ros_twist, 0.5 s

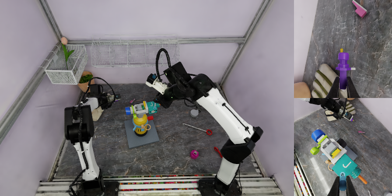R 315 14 345, 34 54 -77, 84 -54 -1, 13. L 530 307 69, 61 -27 -75, -79 -27 -55, 11. Camera -110 67 878, 63 -2 -77, -2 -100 0

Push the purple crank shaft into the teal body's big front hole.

right_twist: {linear: {x: 0.000, y: 0.000, z: 0.000}, angular: {x: 0.00, y: 0.00, z: 0.00}}
right_gripper: {position: 0.010}
left_twist: {linear: {x: -0.078, y: 0.008, z: 0.093}, angular: {x: 0.01, y: 0.25, z: 0.69}}
left_gripper: {position: 0.000}
